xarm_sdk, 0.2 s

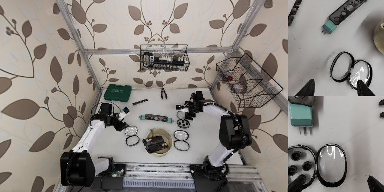R 386 -231 93, 37 28 -88, 93 -14 35, 93. L 266 218 150, 36 -48 -80, -79 -61 1, 62. Camera -145 48 887, 66 4 -75, 1 -100 -4
right.set_servo_cartesian([385.6, -231.5, 92.9, 158.6, -18.4, 88.2])
right.set_gripper_position(846)
left.set_servo_cartesian([266.2, 217.9, 150.2, 179.5, -37.2, -52.3])
left.set_gripper_position(566)

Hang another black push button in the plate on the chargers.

right.set_servo_cartesian([359.9, -219.3, 90.7, 165.1, -21.7, 90.5])
right.set_gripper_position(850)
left.set_servo_cartesian([266.3, 217.8, 150.2, 179.5, -37.2, -52.3])
left.set_gripper_position(575)
